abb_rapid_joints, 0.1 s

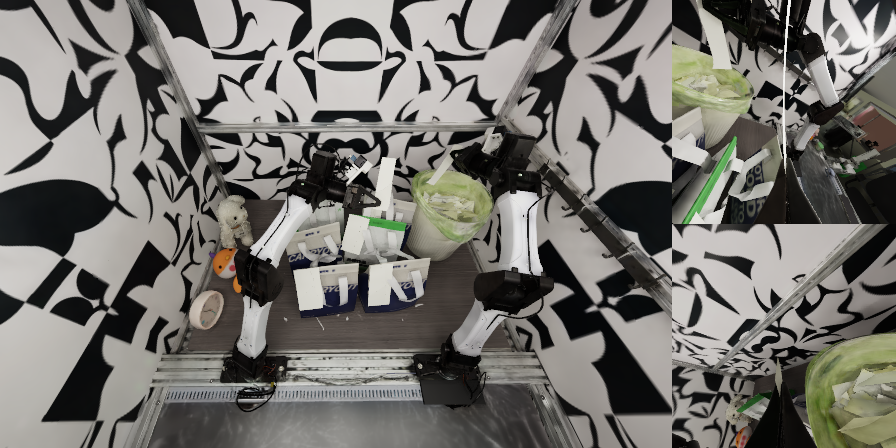R joints -11 108 132 -44 -29 38, 516 -326 454, 90 32 -31, 1 -71 -71, 0. L joints -27 121 132 -35 76 -11, 356 -67 403, -28 -96 -10, -79 17 59, 0. Camera -118 61 893, 63 -2 -78, -1 -100 1
T_ROB_R: MoveAbsJ [-11.1,107.9,131.8,-44.2,-28.8,37.8], vmax, fine, tool0;
T_ROB_R: g_MoveTo 0.2;
T_ROB_L: MoveAbsJ [-27.0,121.4,131.7,-35.0,76.5,-10.6], vmax, fine, tool0;
T_ROB_L: g_MoveTo 0.2;

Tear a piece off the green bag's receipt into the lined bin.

T_ROB_R: MoveAbsJ [-12.2,113.3,133.9,-57.3,-20.7,30.3], vmax, fine, tool0;
T_ROB_R: g_MoveTo 0.0;
T_ROB_L: MoveAbsJ [-27.0,121.4,131.7,-35.0,76.5,-10.7], vmax, fine, tool0;
T_ROB_L: g_MoveTo 0.0;
